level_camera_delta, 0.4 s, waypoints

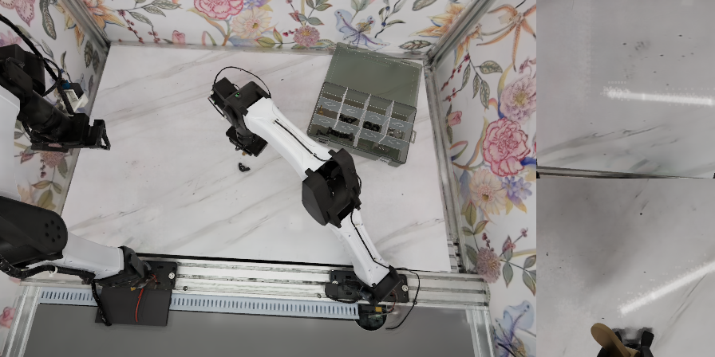R -51 726 326, -2 100 2, 81 3 -59, 18. L -424 594 272, 0 100 -1, 100 0 5, 95. Camera 792, 0 95 31, 100 0 0

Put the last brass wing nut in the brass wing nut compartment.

R586456551507420488482 L500500500
